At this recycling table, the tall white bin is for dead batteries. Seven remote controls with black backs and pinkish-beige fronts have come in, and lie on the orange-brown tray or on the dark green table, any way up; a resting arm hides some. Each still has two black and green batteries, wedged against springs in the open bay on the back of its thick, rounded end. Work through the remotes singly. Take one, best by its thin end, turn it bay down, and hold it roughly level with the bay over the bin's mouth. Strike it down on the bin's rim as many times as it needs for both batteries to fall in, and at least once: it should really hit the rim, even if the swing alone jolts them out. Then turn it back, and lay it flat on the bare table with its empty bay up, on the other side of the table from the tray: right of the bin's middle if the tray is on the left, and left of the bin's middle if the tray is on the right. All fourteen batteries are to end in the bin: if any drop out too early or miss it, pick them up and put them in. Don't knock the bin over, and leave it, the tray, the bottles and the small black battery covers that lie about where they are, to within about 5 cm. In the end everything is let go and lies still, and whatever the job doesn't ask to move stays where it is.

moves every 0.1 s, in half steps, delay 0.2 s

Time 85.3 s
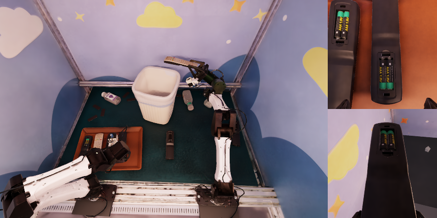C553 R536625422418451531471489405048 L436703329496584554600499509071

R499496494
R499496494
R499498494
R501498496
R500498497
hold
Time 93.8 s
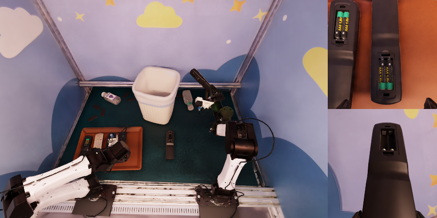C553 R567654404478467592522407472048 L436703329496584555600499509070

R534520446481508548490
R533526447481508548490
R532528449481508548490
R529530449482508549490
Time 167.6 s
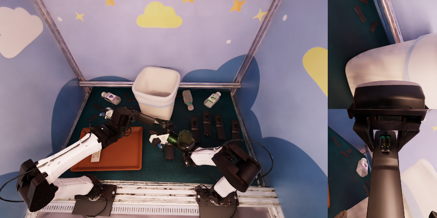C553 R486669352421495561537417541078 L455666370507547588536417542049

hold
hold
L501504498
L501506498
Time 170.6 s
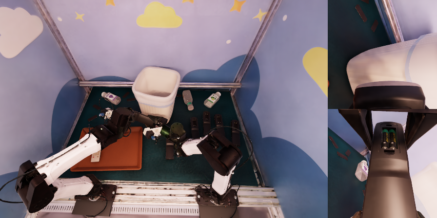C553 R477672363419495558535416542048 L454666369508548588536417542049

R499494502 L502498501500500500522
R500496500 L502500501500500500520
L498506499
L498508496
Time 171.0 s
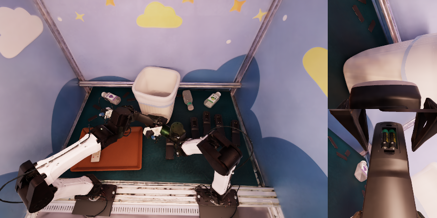C553 R477671364419495558535416542048 L455665370508546589535416540070

L498508496
L496498478497500505506
L495490459497500505506
L491472437
L482456426
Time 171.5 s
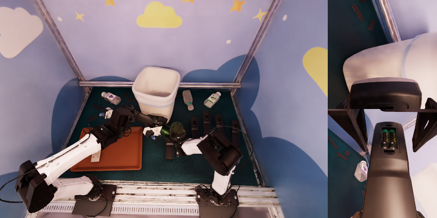C553 R477671364419495558535416542048 L456665369509547588536416541074

R506492499504502501490 L467462430499498504500
R510488500507502500490 L457474440496498509500
R521476498514502498490 L437502450489504522500
R532464496521504498490 L428522453483514530500
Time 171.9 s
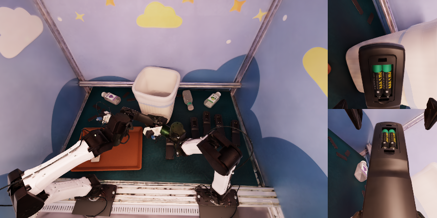C553 R477671364419495558535416542048 L456659358512546588537416539075

R552446493532506496490 L421542459479524539500
R562426485542504496490 L422562461476530544500
R567414479549504493490 L434582465470536550500
R566412476552504493490 L444588468467542550500
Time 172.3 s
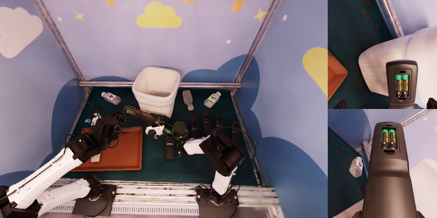C553 R482669365421493560535413535048 L445658352511550586545420541075

R563418471553502491490 L450586474465544549500
R564426469553502488490 L453584476465544546500
R564432469552500486490 L454582482463544542500
R562432468552500486490 L453584486461544541500
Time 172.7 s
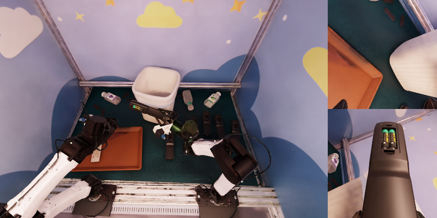C553 R493657364422481560534407514048 L433668350509564577565438544075

R558430470553498484490 L450584491459544537500
R555432471554496482490 L451582492458544534500
R553434481554494480490 L450576491461546531500
R550432489553492477490 L450566491463548528500
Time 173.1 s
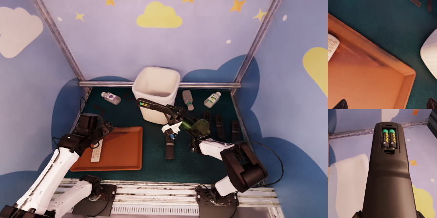C553 R503646363422471555529405491048 L422678350506578563580459544075

R543426506555490475490 L449558493467550526500
R537424514556488474490 L447552494468552524500
R531440529551490473490 L446546496471554523500
R527462544544492470490 L444544497472554522500
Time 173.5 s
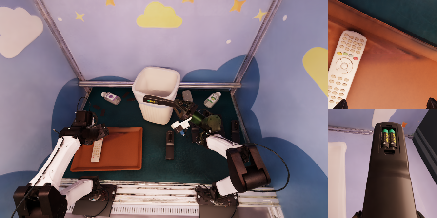C553 R513635364418465546521408467048 L412690350503590544591479536075

R526478556540496472490 L451538497474550519500
R529480560540500472490 L459532495477544515500
R528484564540504475490 L471522496482536512500
R530486568541506477490 L476514495487528508500
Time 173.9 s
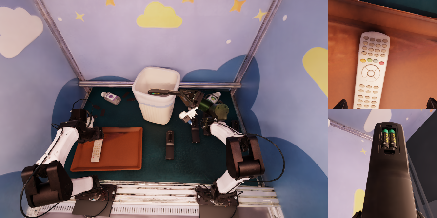C553 R519627372413466534511417445048 L402698350501596529598493519075

R531490574541508480490 L486508492491518506500
R533494578540510482490 L491502491493512503500
R533500580539512483490 L497500493496508502500
R532500582539514486490 L497500493496504499500
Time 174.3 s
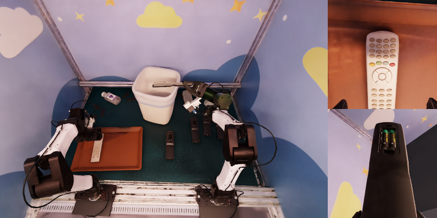C553 R524623383409468528501431427048 L399700351501597524600497508075

R533502585540516489490 L497500493
R532506589540518492490 L497500493
R533508592540522496490 L497500493
R531508591539522501490 L499500494
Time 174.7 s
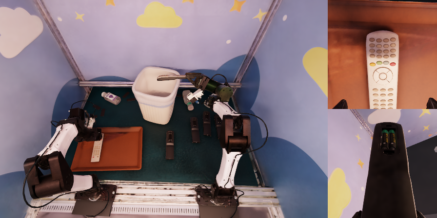C553 R529622395408469525493451413048 L399700350501597524600498506075

R523508568526518501490 L501500496
R522504562524520507490
R521498560522520511490
R522494562524520515490
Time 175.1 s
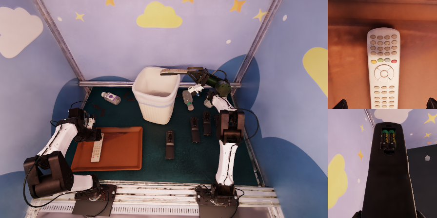C553 R532625406409468524486470406048 L398700350501598522600498505075

R521498560516520516490
R520500554510520517490
R518496550509518519490
R518490547510518520490
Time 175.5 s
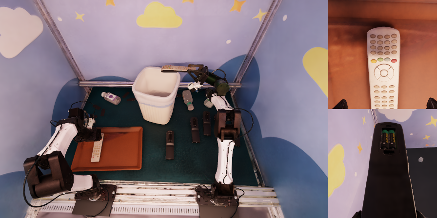C553 R533625411410463524482483403048 L398700349501598522600498505075

R517492549508518520490
R517498549506518519490
R517498549504518518490
R515496545502516518490
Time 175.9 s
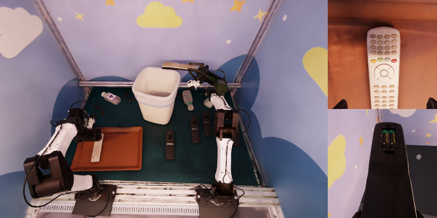C553 R534625414412458524478491403048 L398700349501598522600498505075

R514498539498512516490
R512498535494510515490
R510498531492510514490
R510500531491510513490
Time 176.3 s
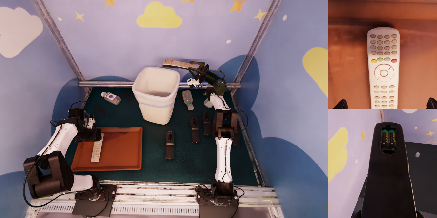C553 R535625416414455525475495403048 L398700349501598522600498505075

R508500530491508513490
R507502527490506510490
R504504522491504509490
R501504516494502505490
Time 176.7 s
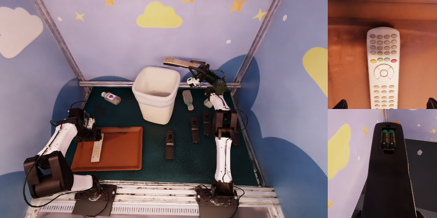C553 R536624418416452527473494404048 L398700349501598522600498505075

R498502506
hold
R499496494
R499496494
